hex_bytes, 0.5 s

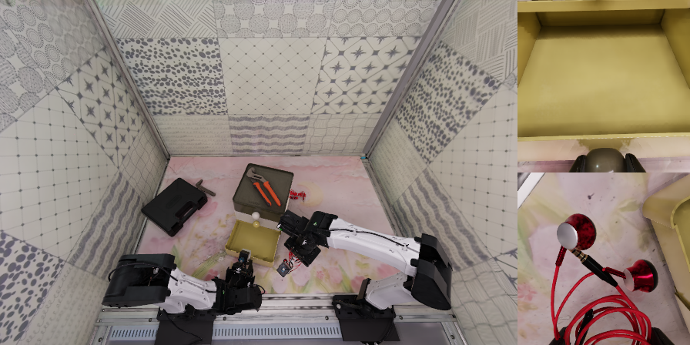R 137 762 252, -8 100 6, -71 -10 70, 54. L -48 837 243, 25 49 83, 96 1 -29, 28. Camera 878, 0 77 64, 100 0 0

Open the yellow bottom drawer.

8008008008008008008D37A07F67628047E07F3CF8
